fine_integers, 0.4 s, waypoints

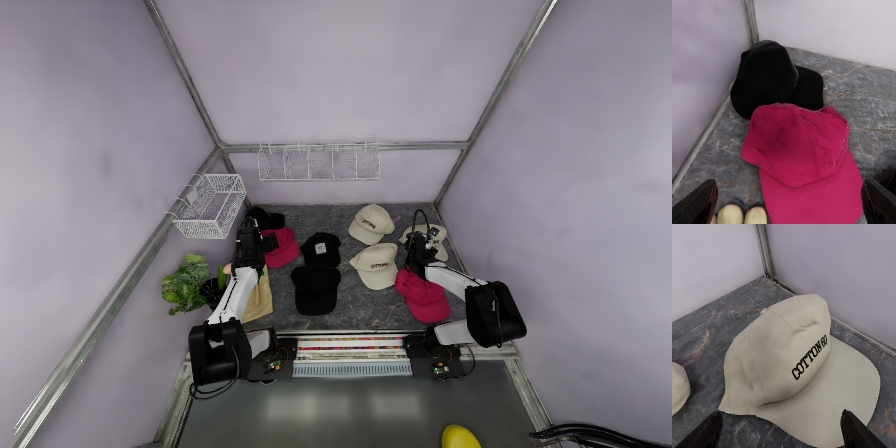R 383 -340 132, 72 -54 -44, -64 -76 -11, 80. L 376 371 187, 80 24 -55, 30 -96 2, 91. Camera -104 60 872, 63 -1 -77, -2 -100 0
38303,-34038,13172,22721,-9279,14823,8040,37605,37139,18662,-26228,-4093,-14259,9120

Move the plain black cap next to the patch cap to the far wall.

37177,-28304,14411,23819,-7694,14968,8121,37301,36992,18814,-26501,-4195,-14126,9120
